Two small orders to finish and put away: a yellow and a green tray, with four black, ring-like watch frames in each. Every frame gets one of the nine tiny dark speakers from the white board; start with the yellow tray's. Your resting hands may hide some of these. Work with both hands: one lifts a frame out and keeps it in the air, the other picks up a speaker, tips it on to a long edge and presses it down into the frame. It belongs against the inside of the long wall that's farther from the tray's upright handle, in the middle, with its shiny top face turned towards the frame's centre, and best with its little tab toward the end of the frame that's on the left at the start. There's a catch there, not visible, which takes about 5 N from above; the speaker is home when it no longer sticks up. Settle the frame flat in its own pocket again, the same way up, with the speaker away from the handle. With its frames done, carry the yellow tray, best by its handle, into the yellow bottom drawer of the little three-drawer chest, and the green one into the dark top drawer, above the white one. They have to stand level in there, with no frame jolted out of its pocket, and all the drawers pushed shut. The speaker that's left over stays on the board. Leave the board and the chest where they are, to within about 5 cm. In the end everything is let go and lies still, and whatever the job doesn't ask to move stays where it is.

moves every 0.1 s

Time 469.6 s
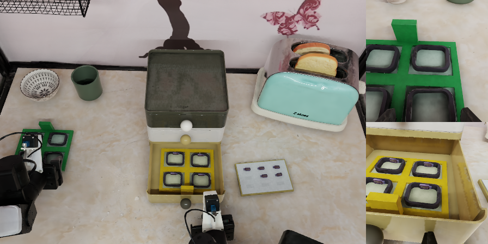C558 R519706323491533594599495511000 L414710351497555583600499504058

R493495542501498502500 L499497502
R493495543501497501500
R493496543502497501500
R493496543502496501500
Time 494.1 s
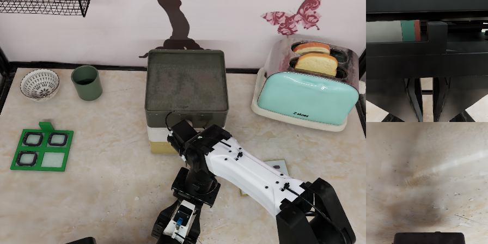C558 R507701318484596478593507464013 L510702317538524589591510459049

R500500500 L500500500500500500490
L501498500
R501501504 L501497500
R502501504501501500514 L501497500
R502501504501501500507 L501497500
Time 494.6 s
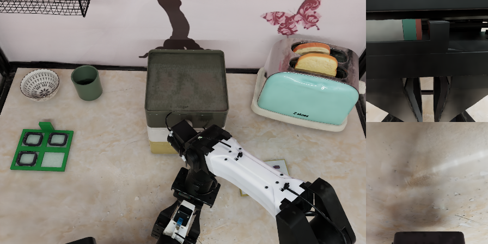C558 R507702319484596478593507464018 L510702317538524589591510459049

R502500504501500500509 L501497500
R502498503 L501498500
R502493503 L501500500
R502487503 L500503499
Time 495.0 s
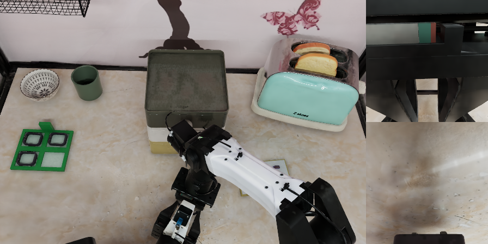C558 R507701319484596479593507464023 L510702317538523589591509459049

R503479504 L500505499
R505471505 L500508499
R507464508 L499514498
R510459509 L498519497499500503490
